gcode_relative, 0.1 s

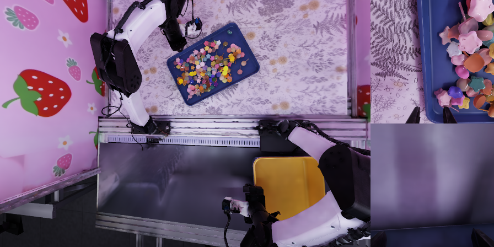R -283 -150 63, 3 2 -100, 100 4 3, 84. L 367 148 70, -1 0 -100, -91 -42 1, 23. Camera 5 6 701, 2 17 -98, 1 -98 -17

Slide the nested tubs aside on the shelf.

T1 G91 G1 X-0.1 Y-9.5 Z0.0 A0.1 B0.2 C-0.3 S84.5
T2 G91 G1 X0.0 Y0.0 Z0.0 A0.0 B0.0 C0.0 S24.2
